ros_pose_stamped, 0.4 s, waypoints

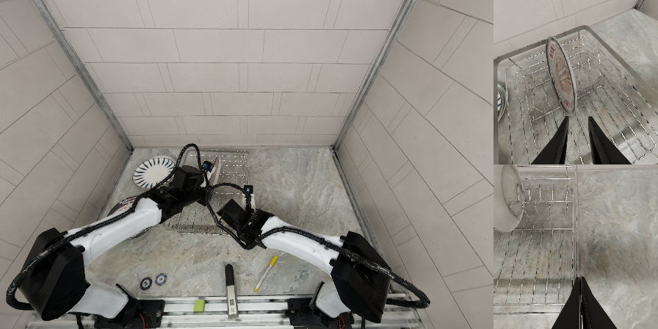R 293 -76 115, 67 -4 -74, -4 -100 1, 2. L 382 75 156, 67 -34 -66, -49 -87 -5, 26. Camera -52 -61 806, 65 -1 -76, -1 -100 1
right_pose: {position: {x: 0.2933, y: -0.0762, z: 0.1152}, orientation: {x: 0.932, y: -0.018, z: 0.361, w: 0.014}}
right_gripper: {position: 0.0020}
left_pose: {position: {x: 0.3825, y: 0.0752, z: 0.1558}, orientation: {x: 0.878, y: -0.243, z: 0.404, w: 0.081}}
left_gripper: {position: 0.0260}

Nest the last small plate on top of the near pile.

right_pose: {position: {x: 0.2934, y: -0.0770, z: 0.1151}, orientation: {x: 0.932, y: -0.019, z: 0.362, w: 0.015}}
right_gripper: {position: 0.0000}
left_pose: {position: {x: 0.3917, y: 0.0736, z: 0.1653}, orientation: {x: 0.871, y: -0.228, z: 0.428, w: 0.080}}
left_gripper: {position: 0.0268}
